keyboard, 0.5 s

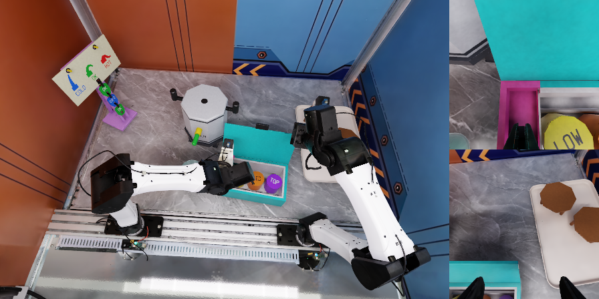R 269 636 396, 12 71 70, 98 0 -18, 68. L 21 802 355, 12 73 67, 98 0 -18, 7. Camera 913, 2 89 46, 100 -2 0

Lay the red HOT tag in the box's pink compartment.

L> a1 f13 s6 k2 x5
